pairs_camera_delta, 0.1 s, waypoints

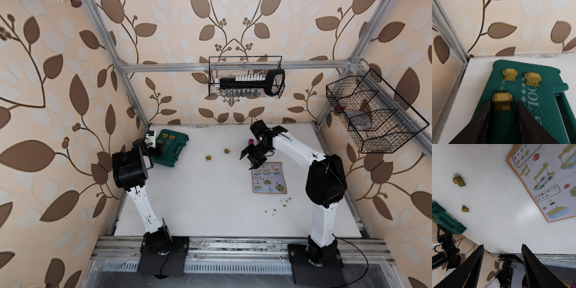R 147 93 883, -40 56 73, 64 74 -22, 60. L -337 -2 1067, 13 -43 89, 99 7 -11, 44. Camera 881, -4 -63 -78

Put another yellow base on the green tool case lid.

R: position x=+0 y=+1 z=+0 rotation rx=-0.2 ry=+0.1 rz=+0.2 | L: position x=+0 y=+1 z=-14 rotation rx=-0.4 ry=+1.0 rz=+0.3 grip=+1
